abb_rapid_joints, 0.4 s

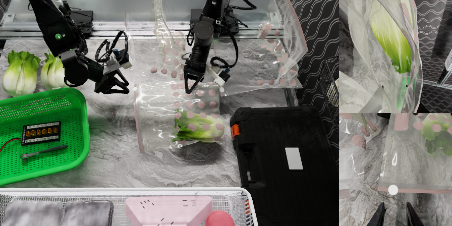R joints 27 102 59 -15 -37 -65, 318 -31 83, 11 73 -67, 96 10 26, 31. L joints -23 93 10 63 -4 -89, 330 183 75, 90 -28 -34, 31 -16 94, 36. Camera 677 113 716, -38 0 -92, 1 100 0
T_ROB_R: MoveAbsJ [26.7,102.5,58.8,-14.6,-37.1,-64.8], vmax, fine, tool0;
T_ROB_R: g_MoveTo 31.3;
T_ROB_L: MoveAbsJ [-23.5,92.5,9.9,63.3,-4.4,-88.7], vmax, fine, tool0;
T_ROB_L: g_MoveTo 36.3;

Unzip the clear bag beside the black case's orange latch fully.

T_ROB_R: MoveAbsJ [27.4,105.8,59.0,-10.5,-40.3,-62.4], vmax, fine, tool0;
T_ROB_R: g_MoveTo 32.6;
T_ROB_L: MoveAbsJ [-23.7,92.9,9.9,64.2,-4.6,-88.8], vmax, fine, tool0;
T_ROB_L: g_MoveTo 30.8;
